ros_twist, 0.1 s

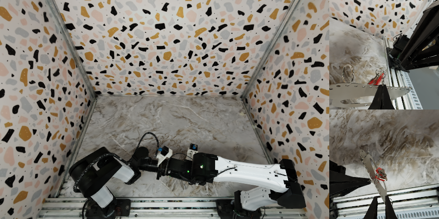R 115 -48 168, 36 4 -93, -21 -97 -12, 12. L 140 -12 125, -12 -99 -11, -89 6 44, 1. Camera -121 57 875, 64 -1 -76, 0 -100 2

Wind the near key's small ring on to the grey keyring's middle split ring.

right_twist: {linear: {x: 0.011, y: 0.007, z: -0.009}, angular: {x: -0.15, y: -0.53, z: 0.07}}
right_gripper: {position: 0.012}
left_twist: {linear: {x: 0.011, y: -0.003, z: 0.016}, angular: {x: 0.17, y: 0.55, z: 0.15}}
left_gripper: {position: 0.000}
